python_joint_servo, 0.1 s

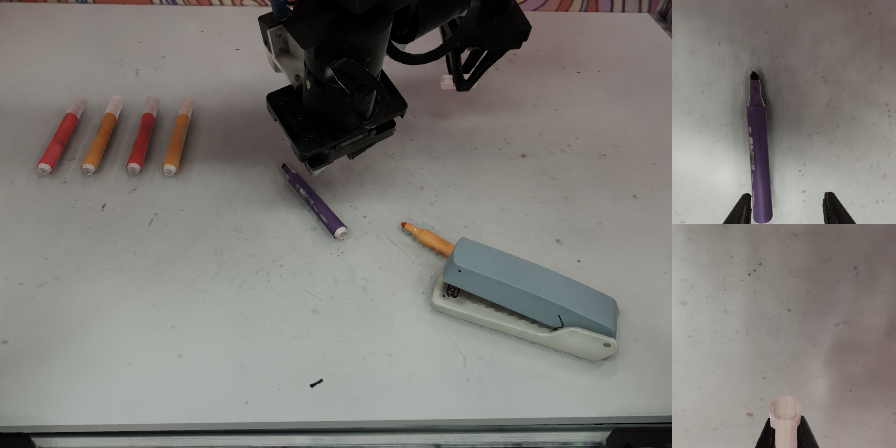R joints 22 118 100 -65 2 -75, 393 -149 89, 10 1 -99, 99 12 10, 14. L joints -55 114 86 -51 -19 -83, 282 -5 68, 35 5 -93, 47 -87 13, 38. Camera -142 9 411, 70 -4 -71, -2 -100 3
right.servo_j([0.386, 2.068, 1.737, -1.137, 0.032, -1.313])
right.gripper.move(0.014)
left.servo_j([-0.954, 1.993, 1.497, -0.894, -0.324, -1.445])
left.gripper.move(0.038)

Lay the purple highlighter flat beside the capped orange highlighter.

right.servo_j([0.385, 2.073, 1.745, -1.139, 0.040, -1.317])
right.gripper.move(0.000)
left.servo_j([-0.963, 2.036, 1.504, -0.920, -0.355, -1.490])
